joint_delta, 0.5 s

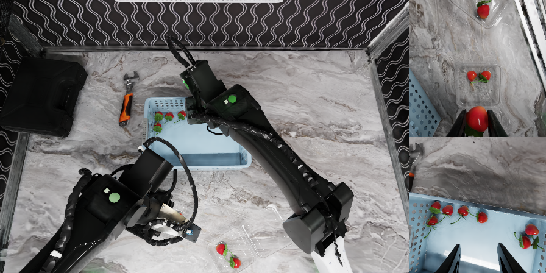R joints 36 141 138 -60 5 26, 478 25 120, 41 19 -89, 19 -97 -13, 44. L joints -35 87 68 -68 16 80, 199 113 130, -11 -25 -96, -91 42 0, 24. Camera 179 29 772, 32 -2 -95, -1 -100 2

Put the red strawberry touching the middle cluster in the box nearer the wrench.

R496538448589498495501 L501517383634498502495
